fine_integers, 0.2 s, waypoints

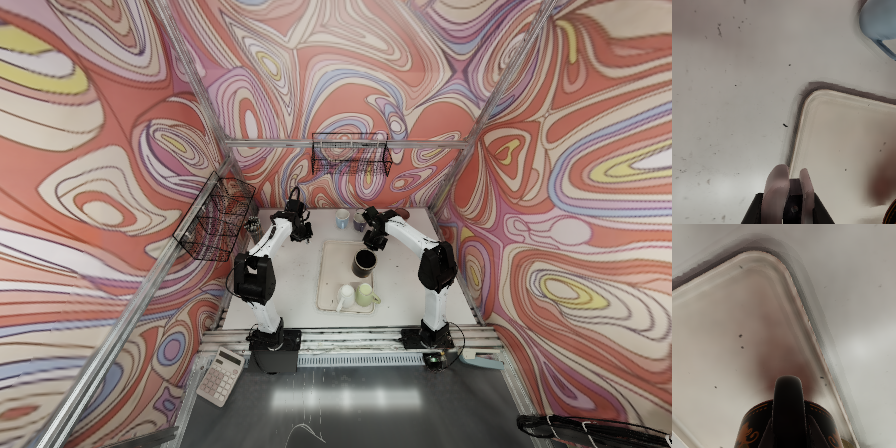R 367 -108 122, 8 8 -99, -47 -87 -11, 16. L 411 200 161, 33 -22 -92, 16 -95 28, 27. Camera -121 71 903, 63 -1 -77, -1 -100 1
36721,-10831,12194,-29509,7530,-881,1563,41088,19971,16050,28318,2952,4482,2726

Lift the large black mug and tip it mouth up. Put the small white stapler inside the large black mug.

36990,-9325,15795,-28272,5415,-1889,44,37891,18912,19469,27212,3046,3990,0
